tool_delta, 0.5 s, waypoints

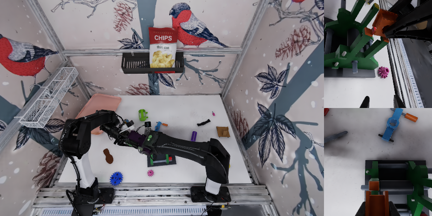R -70 719 351, -4 84 53, 99 -1 10, 20. L -176 749 363, 83 40 -40, -9 -60 -79, 28. Camera 881, -1 77 64, 100 1 0

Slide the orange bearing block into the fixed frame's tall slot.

R499495501502498500480 L500500500500500500499
